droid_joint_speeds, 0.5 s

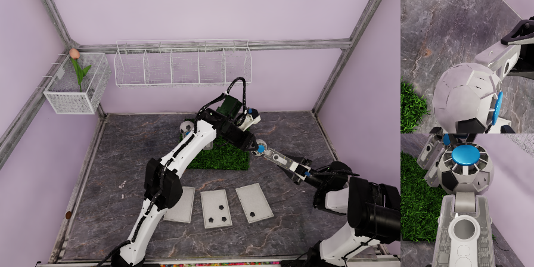R joints -19 95 23 63 -68 -45, 349 -262 133, 66 75 -7, 63 -50 60, 47. L joints -40 137 142 -61 34 0, 387 -132 194, 0 -72 -69, -77 -44 46, 44. Camera -120 67 878, 64 -1 -77, -2 -100 -1

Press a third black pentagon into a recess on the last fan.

[0.01, -0.01, -0.01, 0.02, 0.02, 0.00, 0.98, 0.09, -0.19, -0.09, -0.19, 0.02, 0.11, 0.53]
